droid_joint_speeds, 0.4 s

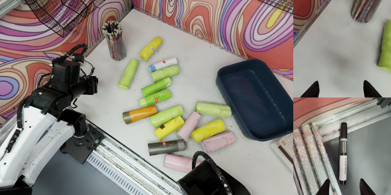R joints -113 37 25 -48 -1 -1, -70 -475 90, -19 -48 -86, -93 37 -1, 43. L joints 14 26 23 -45 -11 -11, 179 378 114, 59 33 -73, 49 -87 1, 59. Camera 42 -5 699, 32 22 -92, 55 -84 -1

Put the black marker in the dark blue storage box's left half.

[0.06, 0.09, -0.14, 0.41, 0.05, 0.06, 0.55, 0.01, 0.00, 0.00, 0.00, 0.00, 0.00, 0.34]
